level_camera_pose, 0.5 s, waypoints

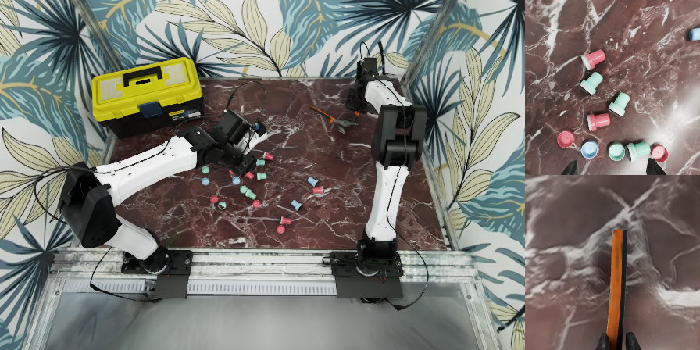R 336 830 706, 18 88 43, 94 -2 -34, 11. L -59 734 425, 35 88 33, 68 0 -74, 44. Camera 879, -2 89 46, 100 2 0
R584707427518588543594498466011 L485683356535588533568500426044

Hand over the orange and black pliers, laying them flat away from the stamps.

R566694422503585552600500494000
